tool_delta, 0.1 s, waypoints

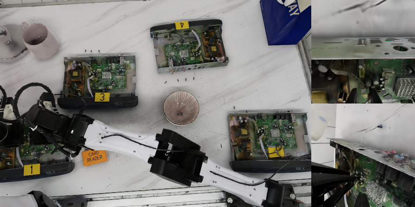R -362 780 164, -75 66 6, 65 73 20, 0. L -425 802 147, 2 100 -3, 99 -2 12, 18. Camera 833, 0 95 32, 100 0 0

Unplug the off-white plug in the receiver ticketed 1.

R486539524492498501500 L504499499501502499501
